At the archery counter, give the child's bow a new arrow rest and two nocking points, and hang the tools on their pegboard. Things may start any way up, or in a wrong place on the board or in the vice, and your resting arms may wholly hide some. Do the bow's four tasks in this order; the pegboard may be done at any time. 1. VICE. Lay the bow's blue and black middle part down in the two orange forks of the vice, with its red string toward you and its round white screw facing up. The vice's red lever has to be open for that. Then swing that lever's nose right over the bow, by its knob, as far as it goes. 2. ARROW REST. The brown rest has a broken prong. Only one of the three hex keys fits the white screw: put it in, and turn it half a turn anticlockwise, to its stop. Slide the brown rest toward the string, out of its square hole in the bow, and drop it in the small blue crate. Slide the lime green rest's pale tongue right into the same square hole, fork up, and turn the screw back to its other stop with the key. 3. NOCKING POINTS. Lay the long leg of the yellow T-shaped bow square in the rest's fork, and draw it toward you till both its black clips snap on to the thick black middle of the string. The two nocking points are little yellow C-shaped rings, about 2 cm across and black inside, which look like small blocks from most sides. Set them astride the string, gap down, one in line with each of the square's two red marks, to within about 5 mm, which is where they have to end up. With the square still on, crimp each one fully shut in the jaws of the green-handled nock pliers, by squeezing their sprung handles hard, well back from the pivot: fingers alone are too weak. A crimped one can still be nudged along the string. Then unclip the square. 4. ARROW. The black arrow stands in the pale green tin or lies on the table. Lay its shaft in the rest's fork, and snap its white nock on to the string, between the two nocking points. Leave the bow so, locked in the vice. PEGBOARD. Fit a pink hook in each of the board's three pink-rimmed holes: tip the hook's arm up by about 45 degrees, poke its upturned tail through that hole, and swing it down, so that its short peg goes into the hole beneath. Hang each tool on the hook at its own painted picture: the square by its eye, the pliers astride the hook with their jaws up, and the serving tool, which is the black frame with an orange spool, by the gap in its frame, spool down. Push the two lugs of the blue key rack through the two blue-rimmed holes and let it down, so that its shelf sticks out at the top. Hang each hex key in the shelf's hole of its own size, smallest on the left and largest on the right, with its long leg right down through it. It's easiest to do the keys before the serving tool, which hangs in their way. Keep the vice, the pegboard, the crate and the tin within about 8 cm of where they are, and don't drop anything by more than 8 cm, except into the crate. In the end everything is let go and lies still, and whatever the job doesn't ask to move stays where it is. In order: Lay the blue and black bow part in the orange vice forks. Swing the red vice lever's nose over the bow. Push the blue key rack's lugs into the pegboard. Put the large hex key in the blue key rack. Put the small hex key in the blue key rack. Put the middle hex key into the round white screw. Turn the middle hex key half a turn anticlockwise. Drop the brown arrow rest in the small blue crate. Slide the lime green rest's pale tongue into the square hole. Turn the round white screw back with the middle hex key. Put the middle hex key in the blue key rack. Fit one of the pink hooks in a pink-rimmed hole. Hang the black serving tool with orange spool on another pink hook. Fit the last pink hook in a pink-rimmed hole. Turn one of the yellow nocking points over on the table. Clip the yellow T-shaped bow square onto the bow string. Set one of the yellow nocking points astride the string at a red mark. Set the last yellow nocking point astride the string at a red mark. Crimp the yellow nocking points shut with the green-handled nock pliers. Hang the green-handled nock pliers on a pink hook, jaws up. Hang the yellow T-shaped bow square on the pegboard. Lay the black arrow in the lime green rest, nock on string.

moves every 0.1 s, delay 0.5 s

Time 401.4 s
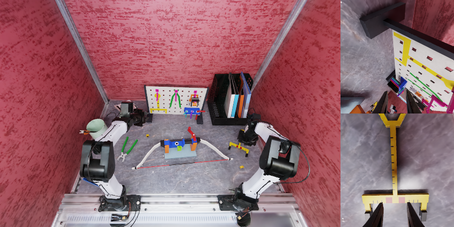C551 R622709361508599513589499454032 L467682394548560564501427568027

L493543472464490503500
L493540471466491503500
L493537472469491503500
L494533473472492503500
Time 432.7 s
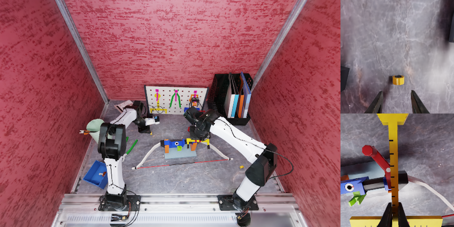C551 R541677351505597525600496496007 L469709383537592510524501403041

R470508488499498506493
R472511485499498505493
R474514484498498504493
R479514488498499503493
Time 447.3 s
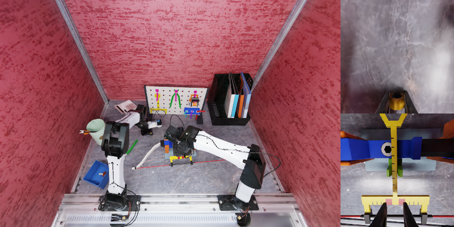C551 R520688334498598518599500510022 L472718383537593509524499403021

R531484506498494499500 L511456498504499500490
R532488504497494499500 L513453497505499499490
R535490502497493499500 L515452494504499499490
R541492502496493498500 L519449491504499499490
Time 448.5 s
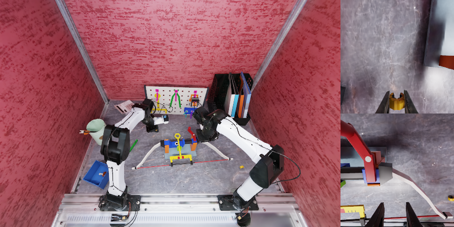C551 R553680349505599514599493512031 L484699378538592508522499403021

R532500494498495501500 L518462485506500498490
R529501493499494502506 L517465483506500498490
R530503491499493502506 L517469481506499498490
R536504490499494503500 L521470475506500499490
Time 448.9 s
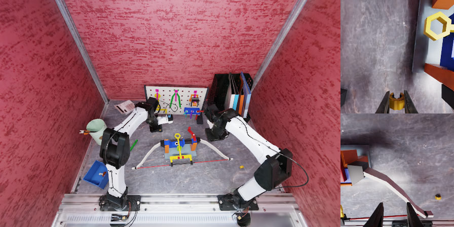C551 R566680350506599511599492513032 L491692373538592509522500402021

R528502493500495502500 L517475478505500499490
R525505491501493503500 L515481477504500499490
R526509488501492503500 L513487475
R533511485501493503500 L515489470502499500490
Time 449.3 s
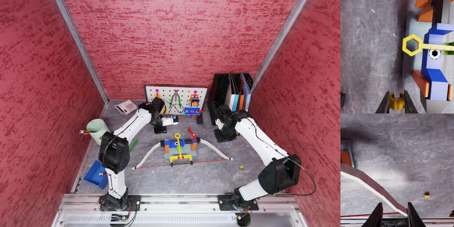C551 R578681348507599510599492514036 L498686367539592510519502402021

R525507490502494503500 L514486478504500498490
R520511490502492503505 L514485478505500497490
R519517487502491504505 L513488476505499497490
R522522482502491504500 L514491471504499498490
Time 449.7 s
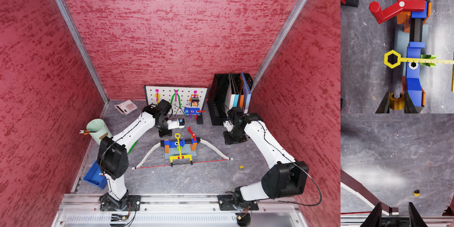C551 R590683346506599509599492514037 L506682359539592510517504401021

R517516487502492504500 L513489478505500497490
R512518489503491504500 L511490479505499496490
R510523488503491504500 L510491478505499496490
R512530481502491504500 L512492472505499495490
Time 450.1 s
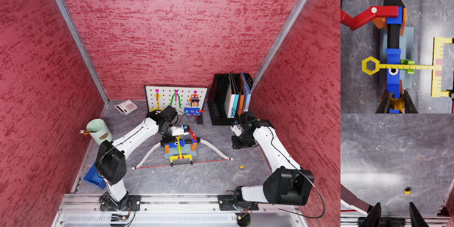C551 R600686341506599508599493515040 L511683349538592507514502401021

R509522487503493504500 L512489478505500495490
R507521489504492503500 L510490480506499494490
R505522491504492503500 L508491484506498494490
R504525487503493503500 L506493483506499494490
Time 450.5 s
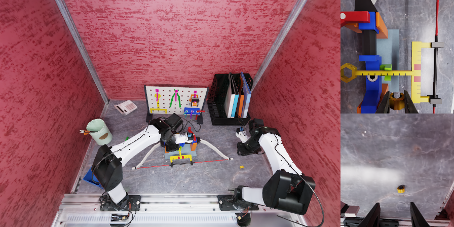C551 R608693335504600508598495518041 L515684338537593505512501401021

R503522489503494503500 L507491485505499494490
R501516494504494503500 L507490491505499494490
R499508500504495503500 L506493497505498494490
R497503503504495503500 L505496500505498494490
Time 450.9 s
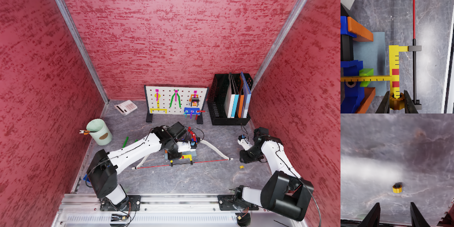C551 R613702328502600507598497521041 L518686328538593505510501400021

R496500504503496503500 L504497501505498495490
R495500502502497503500 L505493503505499495490
R495501501502498503500 L505492505506499494490
R495501500502498503500 L505493506506499494490
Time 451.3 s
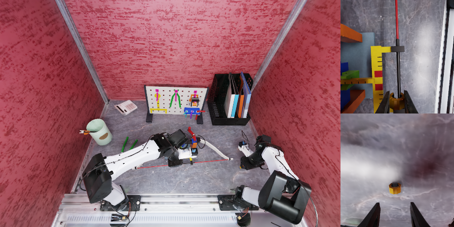C551 R615709323500600506597498523041 L519687321539592504508501400021

R495501500501498503500 L504495505505499495490
R496500499 L504495506505499495490
R497500500 L505492506505499495490
L504491506505499495490
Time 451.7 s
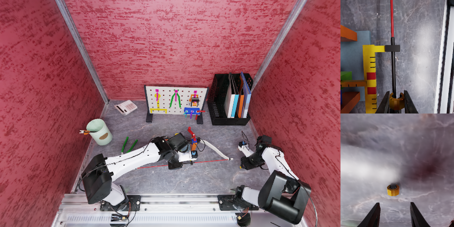C551 R615709324500600508597498525041 L519690320539592505509501400021

L504489506505499495490
L504489505504500496490
L503488505504500496490
L503488505504500496490
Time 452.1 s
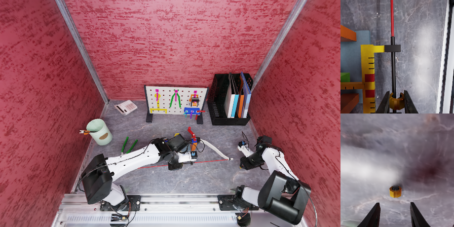C551 R614709325498600509596499527041 L519693320539592505509502400021

L503489505504500496490
L503490504504500497490
L502495503
L501498502
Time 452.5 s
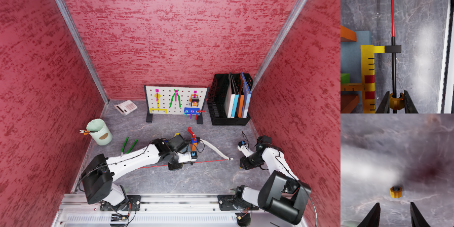C551 R614709325497600510596500527041 L519693320540592506510502400021

hold
hold
hold
L501501500
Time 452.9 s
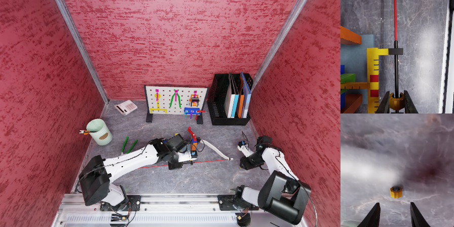C551 R614709325497600510596500527041 L520690321543590509510505401021

L501503500
L501505500499500501490
L501507499
L500509499
L500510499498500503490
L499512499498500503490
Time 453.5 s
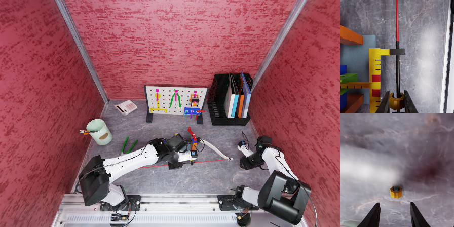C551 R614709325497600510596500527041 L520690321543590510510506401021

L499514499497500504490
L499515498497500504490
L499516498497500504490
L499515498497500504490
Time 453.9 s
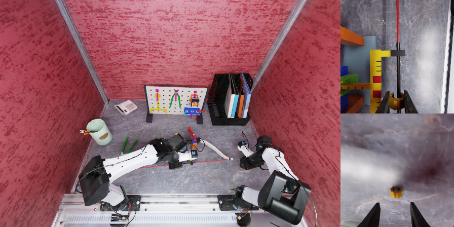C551 R614709325497600510596500527041 L520690321543590510510506401021

L499515498497500504490
L498515498497500504490
L498513498497500504490
L498511498498500503490
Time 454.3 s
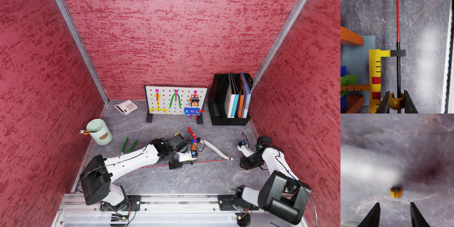C551 R614709325497600510596500527041 L520691321542590509510506401021

L498511498498500503490
L498510498498500503490
L498511498498500503490
L498510498498500503490
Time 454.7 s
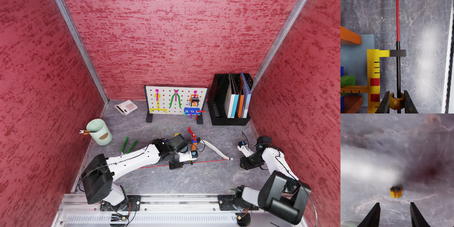C551 R614709325498600510596500527041 L520692322541591509510505401021

L498507498
L498504499
L498502499
L498501500
L499501500
hold
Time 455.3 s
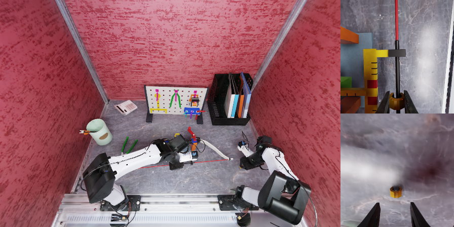C551 R614709325498600509596500527041 L520694321540591508510504401021

hold
L499500500499500500514
L499500500499500500514
L499500500500500500512
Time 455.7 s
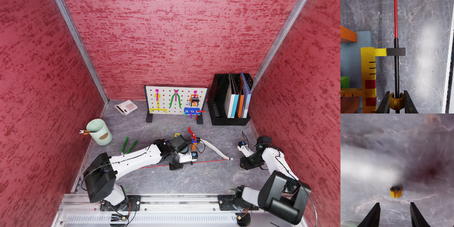C551 R614709325498600509596500527041 L520695321539592507510504401021

hold
hold
hold
hold
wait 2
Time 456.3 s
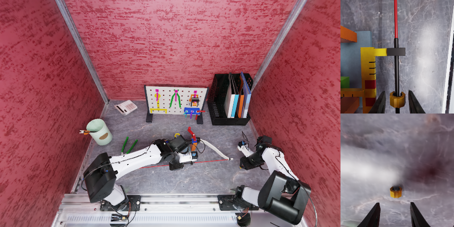C551 R614709325498600509596500527041 L520695321539592507510504401034

hold
R500509501500501500500 L497494499
R500517501 L495488500
R500518500 L495488500
R500516500 L495481500
R501512503 L496475502501500497500
R501511503 L497472502502500496500
R500510501 L498472502502500496500
R499509501 L499476501502500497500
R499507500 L500480501501500497500
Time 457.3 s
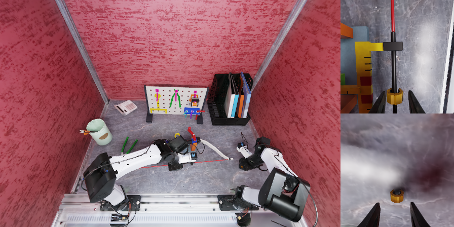C551 R614713324497600508596501526041 L518696320536593505510502400034

R499509500 L500483502501500497500
R498511500 L501485502501500497500
R498512499 L502485503502500496500
R498511500 L503484503502501496500
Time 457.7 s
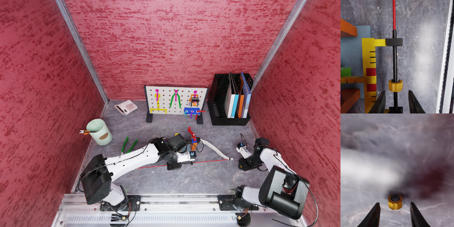C551 R614715325497600509597500526041 L517692320536593506510502401034

R499507500 L504485503502501496500
R499505500 L504487503502500496500
R499504499 L502492501
R498504499 L501498500
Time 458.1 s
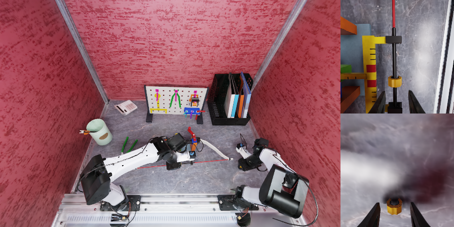C551 R614717325497600509597500526041 L516691320535593505510502401034

R498504498
R498503499
R499502499
hold
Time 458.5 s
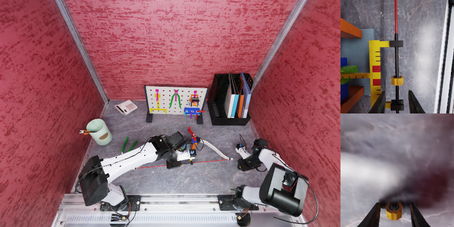C551 R614718325498600509597500526041 L517688320538592507510503401034

hold
hold
R500500500500501500460
R500500500500501500460
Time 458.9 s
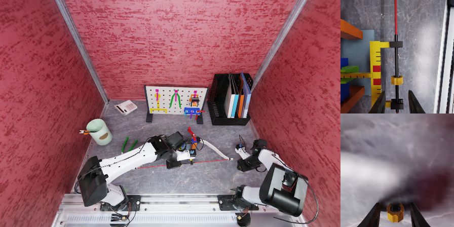C551 R614719325497600509597500526041 L517687320539592507510503401034

R499500499500501500480
R499500499500500500480
R499500499500500500480
hold
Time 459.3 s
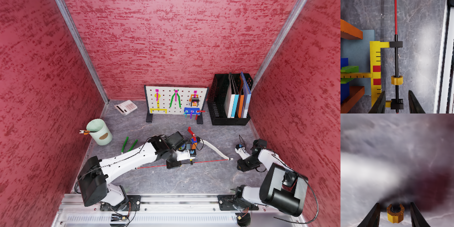C551 R614719325498600509597500526031 L517687320539592507510503401034

hold
hold
hold
hold
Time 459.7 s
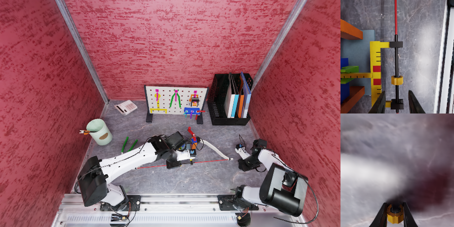C551 R614719325498600509597499525021 L517687320539592507510504401034

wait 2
R499493500 L492496512499495502509
R499485500 L485490524498490504509
R500479502 L480485533497486505505
R499469512503496499490 L476484533497485506508
R497461522505493498490 L470488530496485507508
R495460525505491497490 L468492526496485508500
R491459525505490497490 L466494525496485508509
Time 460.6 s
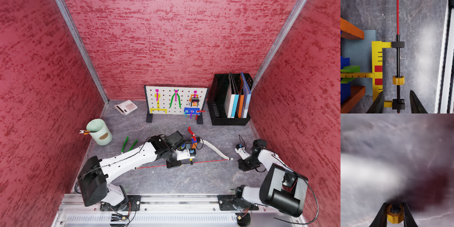C551 R614719325498600509597500525021 L516687322539592508512503401040

R487459524504489497490 L465494524496485508508
R486457525505489496490 L464494524496485507500
R491467518504493497490 L473497516497489506500
R490468516503493497490 L472498514497489506508
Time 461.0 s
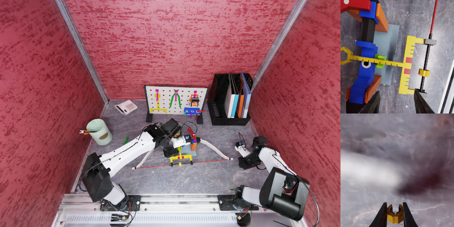C551 R612712327498599510595499530021 L510681335535593513528502404050

R486467516503491496490 L470499516497488506508
R480460521504488496490 L465497521497486505505
R488469518504492497490 L472498516498489505500
R485474515502492497490 L471500514498489505509
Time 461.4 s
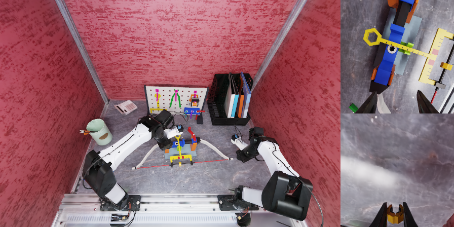C551 R607702334498599513591496542021 L501679345529594515544501410057

R480477513501490497490 L468502515498488504508
R472473517502486497490 L462502519498485504500
R469473517503486497490 L457505521498484505509
R468477514502486498490 L458507519498484505509
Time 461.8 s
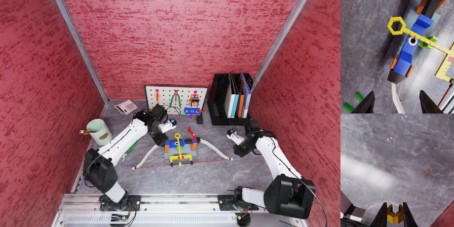C551 R600693339499599517585492553021 L492678351525595517555501416065

R467482512501486498490 L460509517497485504500
R466485510501486499490 L459512516497485504508
R464487508501486499490 L460516514497485504508
R463489507501486499490 L460518513498486504500
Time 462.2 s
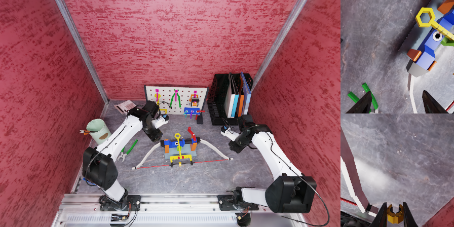C551 R592687342498599517576490564021 L482679357521596519566501425075

R461490505501486500490 L461524509497486504508
R461492504501486500490 L461529506495487504508
R460492502501486501490 L463531505495487504500
R459493499501486501490 L465533502494488504500
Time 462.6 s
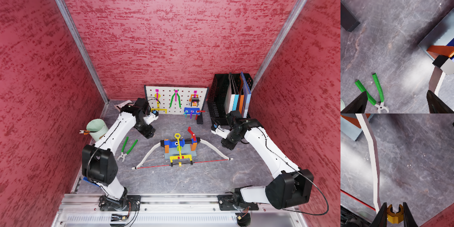C551 R580683344496599516563490577021 L469681364515597520578501437087

R458494497501486502490 L466534499494489504500
R457495495501486503490 L466535497494489504500
R457495492501486503490 L468537494494489504500
R456495490501486504490 L470537492494490503500
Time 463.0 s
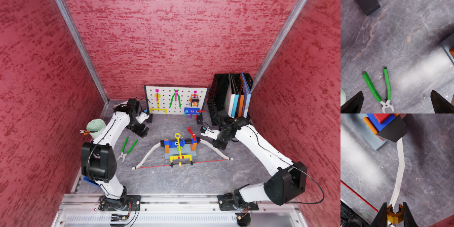C551 R567682343494599513548491587021 L457688367511598519586500449096

R455495490501486504490 L471537490494490503500
R467494497502491504490 L479526492495493503500
R467494495502491505490 L488515495497496503500
R465495492503490505490 L495506497498499502500
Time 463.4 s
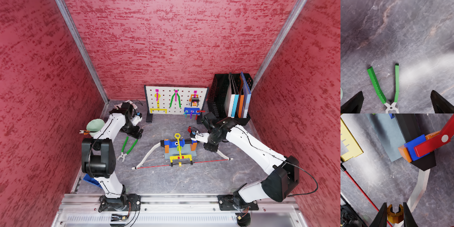C551 R554683339493599510532493595021 L446698367507599515592499460096

R458496487502487505490 L498504496
R465496492502490505490 L498504494497500502500
R467497493502491505490 L498504494497499502500
R469497492503492506490 L498504494497500502500
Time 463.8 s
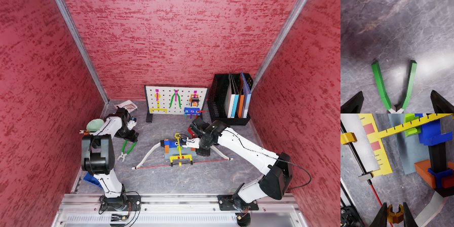C551 R543684333491599507517495598021 L438707365505599510595499469096

R468497491503491505490 L499504494
R469498491503491505490 L500503495
R477498497502495504490 L500502496
R481501501502497504490 L500501498
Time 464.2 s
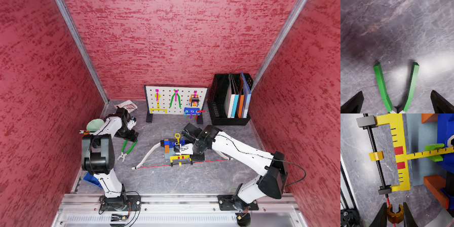C551 R534686326490599505503496600021 L438708366504599511595499470096

R484503503502499504490
R485505503502499504490
R488506503501499503490
R491507504
